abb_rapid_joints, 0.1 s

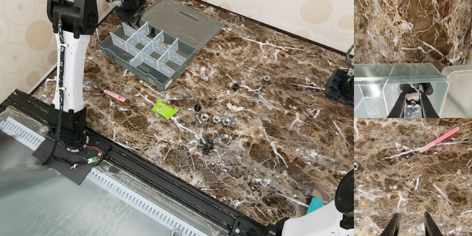R joints 2 99 84 -50 1 0, 416 -303 147, 41 0 -91, 1 -100 0, 31. L joints 11 132 116 -68 -2 -73, 468 394 51, 8 6 -100, 99 -12 7, 19. Camera -93 -93 696, 40 22 -89, 48 -88 0
T_ROB_R: MoveAbsJ [1.7,99.4,83.9,-49.8,0.7,-0.3], vmax, fine, tool0;
T_ROB_R: g_MoveTo 31.4;
T_ROB_L: MoveAbsJ [11.2,132.0,115.5,-67.5,-2.1,-73.1], vmax, fine, tool0;
T_ROB_L: g_MoveTo 19.2;

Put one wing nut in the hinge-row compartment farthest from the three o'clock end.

T_ROB_R: g_MoveTo 30.7;
T_ROB_L: MoveAbsJ [11.2,132.4,116.8,-68.5,-2.1,-72.8], vmax, fine, tool0;
T_ROB_L: g_MoveTo 6.7;
